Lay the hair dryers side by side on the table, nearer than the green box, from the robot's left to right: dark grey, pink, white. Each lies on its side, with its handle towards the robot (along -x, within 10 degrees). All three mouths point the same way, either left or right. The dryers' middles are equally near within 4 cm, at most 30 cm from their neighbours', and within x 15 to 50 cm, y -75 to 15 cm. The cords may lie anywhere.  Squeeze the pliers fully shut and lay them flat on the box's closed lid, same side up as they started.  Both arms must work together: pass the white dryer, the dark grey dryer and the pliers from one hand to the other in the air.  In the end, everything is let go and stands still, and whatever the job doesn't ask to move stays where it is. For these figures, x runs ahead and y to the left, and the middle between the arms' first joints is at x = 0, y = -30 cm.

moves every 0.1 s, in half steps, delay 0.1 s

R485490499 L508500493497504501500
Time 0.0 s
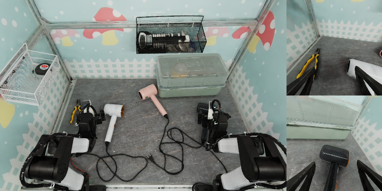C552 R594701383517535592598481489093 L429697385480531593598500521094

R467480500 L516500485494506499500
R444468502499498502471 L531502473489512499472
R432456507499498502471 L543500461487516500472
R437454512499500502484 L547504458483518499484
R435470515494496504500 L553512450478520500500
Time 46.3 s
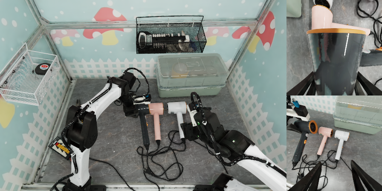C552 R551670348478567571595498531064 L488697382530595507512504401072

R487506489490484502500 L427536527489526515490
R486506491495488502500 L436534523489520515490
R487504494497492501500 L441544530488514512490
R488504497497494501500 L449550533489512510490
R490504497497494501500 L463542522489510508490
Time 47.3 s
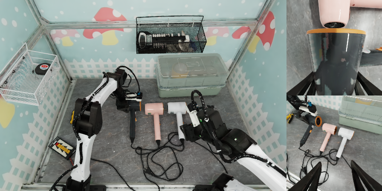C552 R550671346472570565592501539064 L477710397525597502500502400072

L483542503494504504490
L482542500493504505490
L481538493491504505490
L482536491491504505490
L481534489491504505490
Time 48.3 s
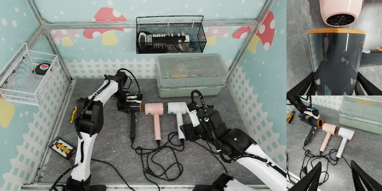C552 R550671346472570565592501539064 L477716400525597504500504400072

L479534483488502506522
L479532483488502506520
L480532482488502506500
L479532479488502506500
L477532478488502507500
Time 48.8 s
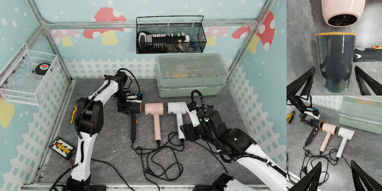C552 R550671346472570565592501539064 L477716401526596505499505400093

L481530480488502506500
L485522484491502505500
L490520484491500505500
L493514486491500505500
L496508494
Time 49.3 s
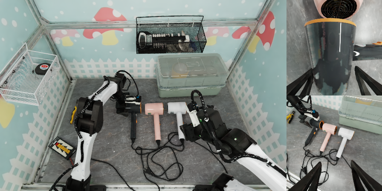C552 R550671346472570565592501539064 L475719399525597500499501400093

hold
L500494504
L500490504
L502490505
L502492505
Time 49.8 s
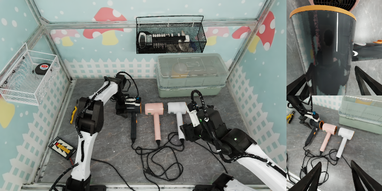C552 R550671346472570565592501539064 L474721397523597498499498400093

L502494505
L503498504
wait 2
L497484505
L494468508
L484434510
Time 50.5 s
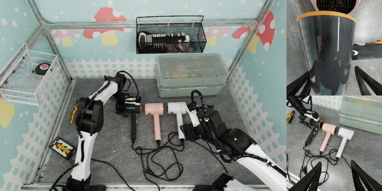C552 R550671346472570565592501539064 L474719398523597499499499400093

L472412509500498500500
L460416496499490497500
L453430482497484496500
L453462469499472493500
L458462471509462486500
